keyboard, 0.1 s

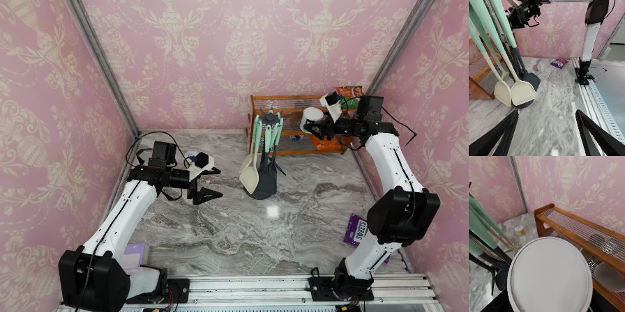R 281 536 599, -74 36 57, 62 4 78, 62. L -48 587 374, 94 34 10, 11 -2 -99, 85. Camera 857, 1 77 63, 100 -1 0

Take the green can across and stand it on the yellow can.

R> a4 s8 q1 x11 L> x1
